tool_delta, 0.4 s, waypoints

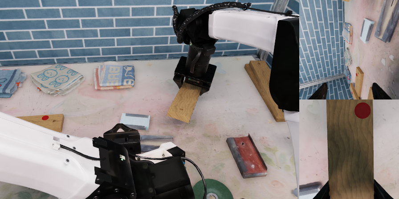R 135 463 579, 2 97 26, 93 7 -36, 58. L -47 419 337, -13 34 93, 5 94 -33, 66. Camera 561, 2 66 75, 100 -3 0

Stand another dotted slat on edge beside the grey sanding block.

R482494457501503514460 L562481480522513518499
